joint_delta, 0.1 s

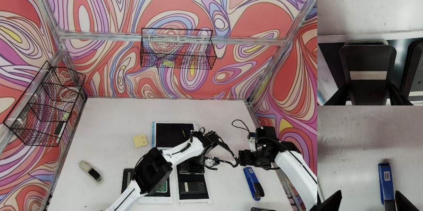R joints -6 70 53 -59 1 0, 240 -334 125, 23 -4 -97, -12 -99 1, 80. L joints -57 139 121 -71 0 37, 260 -88 38, 0 1 -100, -100 6 0, 58. Camera -87 114 894, 66 -4 -75, -3 -100 3

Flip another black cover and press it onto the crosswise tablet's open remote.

R497499500498501506501 L501498487523502487460
